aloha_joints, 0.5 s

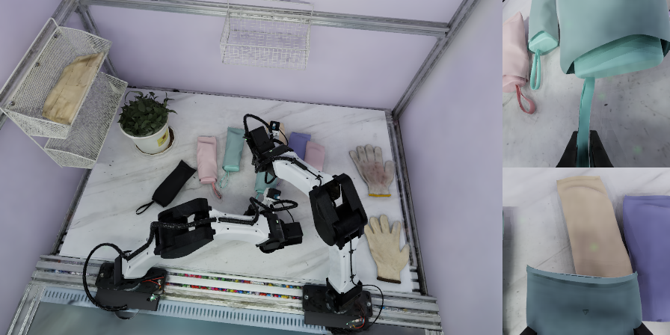R joints 36 116 83 -27 25 35, 434 -73 83, 60 -8 -79, -11 -99 2, 54. L joints -72 129 87 -53 -53 -58, 250 -31 43, 74 29 -60, -6 -87 -49, 9. Camera -124 -39 991, 48 3 -87, 10 -99 3
[-1.250, 2.243, 1.522, -0.928, -0.924, -1.010, 0.09, 0.628, 2.022, 1.452, -0.478, 0.441, 0.608, 0.57]

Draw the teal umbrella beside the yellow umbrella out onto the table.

[-1.266, 2.236, 1.509, -0.933, -0.929, -1.038, 0.02, 0.601, 2.078, 1.600, -0.667, 0.355, 0.624, 0.46]
